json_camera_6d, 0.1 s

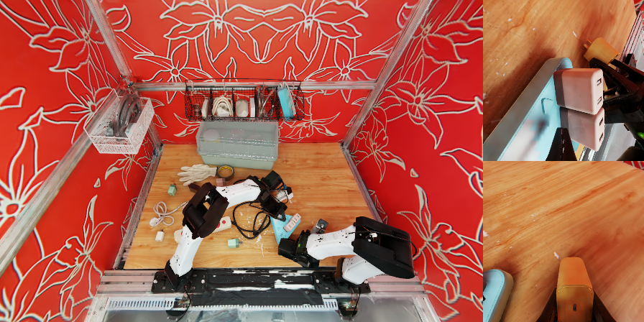R 313 313 847, 48 -17 86, 82 45 -36, 26. L 181 250 851, 61 71 37, 47 5 -88, 0. Camera 883, -1 -64 -77
{"right": {"position": [0.313, 0.313, 0.847], "rotation": [0.330, -0.877, -0.350, 0.815, 0.451, -0.363], "gripper": 0.026}, "left": {"position": [0.181, 0.250, 0.851], "rotation": [0.641, -0.706, 0.302, 0.471, 0.051, -0.881], "gripper": 0.000}}

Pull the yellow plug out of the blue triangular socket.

{"right": {"position": [0.316, 0.311, 0.846], "rotation": [0.299, -0.883, -0.362, 0.821, 0.431, -0.374], "gripper": 0.050}, "left": {"position": [0.181, 0.250, 0.851], "rotation": [0.640, -0.707, 0.302, 0.471, 0.051, -0.881], "gripper": 0.000}}
